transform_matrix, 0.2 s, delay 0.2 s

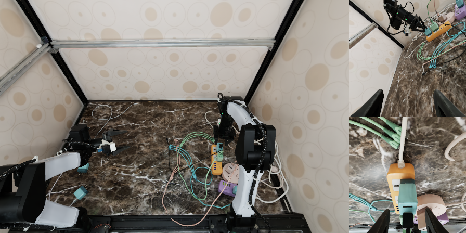R 350 -303 93, -24 2 -97, -12 -99 1, 48. L 321 162 179, 29 -95 -12, -68 -12 -73, 69. Camera -60 -58 798, 64 -1 -77, -1 -100 0
right matrix: 0.964 -0.118 -0.237 0.350 -0.116 -0.993 0.023 -0.303 -0.238 0.006 -0.971 0.093; gripper: 0.048
left matrix: -0.678 -0.675 0.290 0.321 -0.290 -0.117 -0.950 0.162 0.676 -0.728 -0.116 0.179; gripper: 0.069

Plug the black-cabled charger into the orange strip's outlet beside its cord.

right matrix: 0.991 -0.115 0.073 0.361 -0.117 -0.993 0.021 -0.305 0.070 -0.029 -0.997 0.205
left matrix: -0.677 -0.676 0.290 0.321 -0.290 -0.117 -0.950 0.162 0.676 -0.727 -0.117 0.178; gripper: 0.070
